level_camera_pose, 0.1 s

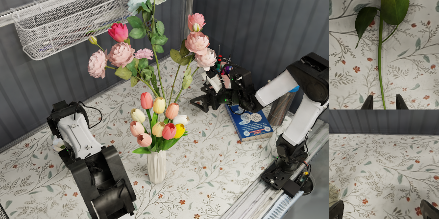R 134 782 822, -82 37 43, 51 14 85, 93. L -250 790 510, -4 100 8, 78 -2 62, 27. Camera 891, 0 72 69, 100 0 0
R534695456418537543551514585093 L437698378496600508578498562027

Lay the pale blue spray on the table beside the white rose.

L444673385488589544582484555028
